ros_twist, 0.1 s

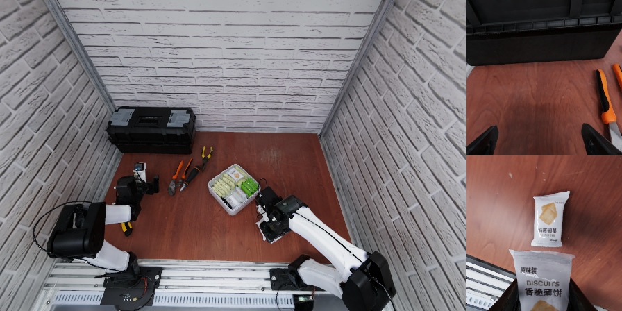R 144 -212 92, 5 2 -100, 47 -88 0, 43. L 394 337 74, 90 4 -43, 0 -100 -9, 89. Camera -114 -57 900, 61 0 -79, 1 -100 1

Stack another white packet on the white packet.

right_twist: {linear: {x: -0.001, y: -0.001, z: -0.040}, angular: {x: -0.02, y: 0.00, z: 0.01}}
right_gripper: {position: 0.041}
left_twist: {linear: {x: 0.000, y: 0.000, z: 0.000}, angular: {x: 0.00, y: 0.00, z: 0.00}}
left_gripper: {position: 0.089}
